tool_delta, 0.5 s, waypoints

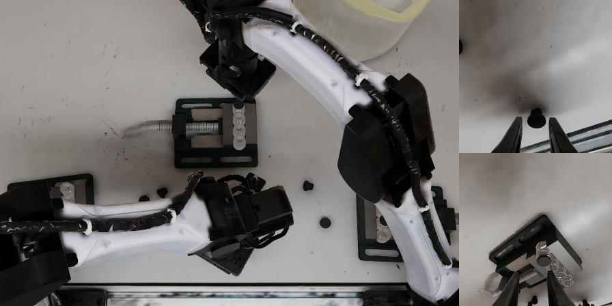R 5 782 388, -3 100 2, 78 4 -63, 28. L -20 853 134, 0 100 0, 86 0 -51, 27. Camera 878, -1 94 33, 100 1 0

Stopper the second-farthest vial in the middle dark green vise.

R498510494496499500501 L500500500500500500501
